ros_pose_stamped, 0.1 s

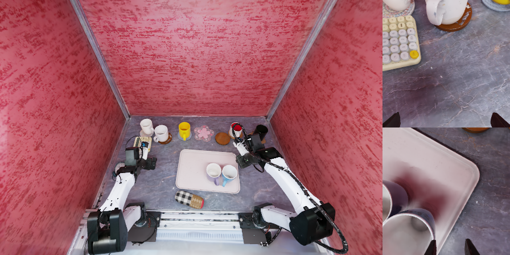R 260 -222 169, 40 16 -90, 42 -91 2, 29. L 295 301 111, 68 -13 -72, -18 -98 0, 91. Camera -149 37 928, 64 1 -76, 1 -100 0
right_pose: {position: {x: 0.2604, y: -0.2220, z: 0.1685}, orientation: {x: -0.952, y: -0.214, z: -0.216, w: 0.037}}
right_gripper: {position: 0.0290}
left_pose: {position: {x: 0.2949, y: 0.3007, z: 0.1107}, orientation: {x: 0.923, y: -0.085, z: 0.372, w: 0.036}}
left_gripper: {position: 0.0914}

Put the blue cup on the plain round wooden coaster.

right_pose: {position: {x: 0.2444, y: -0.2148, z: 0.1580}, orientation: {x: -0.950, y: -0.233, z: -0.203, w: 0.049}}
right_gripper: {position: 0.0297}
left_pose: {position: {x: 0.2949, y: 0.3006, z: 0.1107}, orientation: {x: 0.923, y: -0.085, z: 0.372, w: 0.036}}
left_gripper: {position: 0.0922}
